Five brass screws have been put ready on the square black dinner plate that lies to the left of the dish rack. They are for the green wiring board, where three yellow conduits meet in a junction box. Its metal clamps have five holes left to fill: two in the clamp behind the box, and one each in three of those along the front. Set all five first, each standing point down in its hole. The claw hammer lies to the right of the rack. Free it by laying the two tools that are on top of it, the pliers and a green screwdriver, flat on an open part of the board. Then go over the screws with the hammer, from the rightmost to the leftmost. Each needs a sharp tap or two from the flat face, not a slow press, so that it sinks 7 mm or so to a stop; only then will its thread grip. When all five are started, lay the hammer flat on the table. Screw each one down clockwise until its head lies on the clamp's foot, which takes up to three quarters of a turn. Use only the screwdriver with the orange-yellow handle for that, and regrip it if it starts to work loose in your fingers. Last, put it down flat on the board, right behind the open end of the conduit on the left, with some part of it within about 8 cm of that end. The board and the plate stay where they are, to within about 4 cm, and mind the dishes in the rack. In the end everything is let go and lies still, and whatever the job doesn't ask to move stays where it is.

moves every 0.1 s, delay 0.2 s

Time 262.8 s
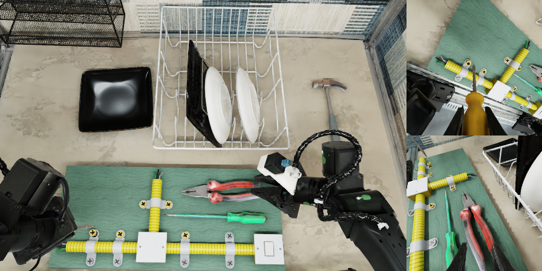C566 R532685304420554526535508593030 L440666276509598515574483565024

L498509497495492500490
L499509497495496501490
L499509497496498501490
L499508498496499501490
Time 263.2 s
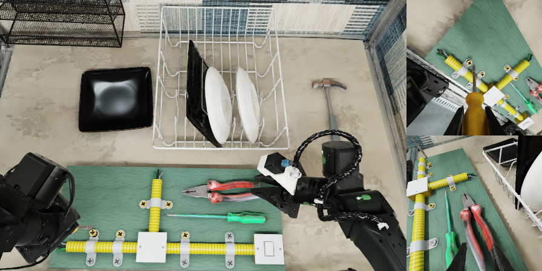C566 R532685304420554526535508593030 L440666276509599513567484572024

L499505498
L500502500
hold
hold
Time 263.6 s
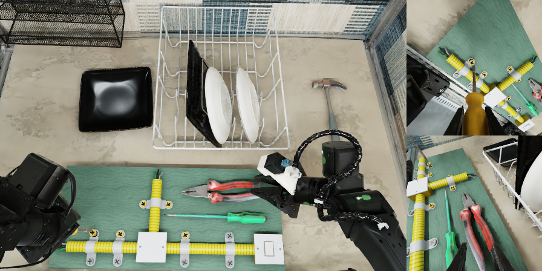C566 R532685304420554526535508593030 L440668276509599512566485573024

hold
L500504502498501502490
L501507503496501503490
L502510504493501504490
L502510505493501504490
L502509504494501504490
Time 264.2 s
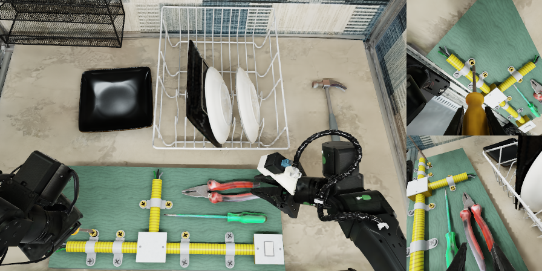C566 R532685304420554526535508593030 L440669276507599508567490574024

L502507503495501503490
L501504500497501502490
L500502498
L499500497
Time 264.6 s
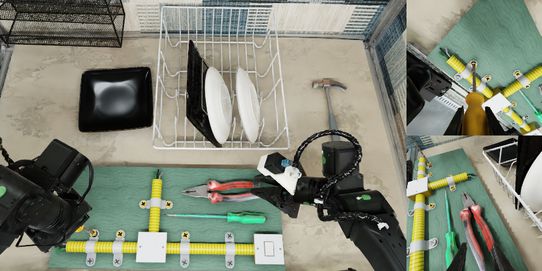C566 R532685304420554526535508593030 L441672279502600501567497574024

L499500497
L499500497
L499500497
L499500497
L499500498
L499500498
L499500498
L499500498
L499500498
L499500498
L501502501498503501490
L503504504496506502490
L503504504497514502490
L502503502498520501490
